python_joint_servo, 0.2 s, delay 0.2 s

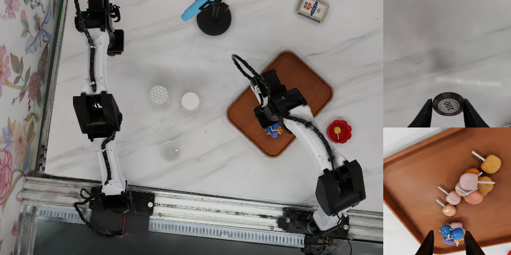R joints 31 113 85 -62 1 -3, 315 -111 67, 1 1 -100, 55 -84 0, 37. L joints 10 142 128 -77 1 4, 468 392 55, 0 0 -100, 12 -99 0, 39. Camera 131 116 1333, 9 0 -100, 11 -99 1
right.servo_j([0.537, 1.967, 1.487, -1.081, 0.010, -0.061])
right.gripper.move(0.037)
left.servo_j([0.181, 2.470, 2.239, -1.350, 0.014, 0.064])
left.gripper.move(0.039)

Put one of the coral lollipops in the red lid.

right.servo_j([0.548, 2.022, 1.419, -0.971, 0.012, -0.024])
right.gripper.move(0.038)
left.gripper.move(0.031)
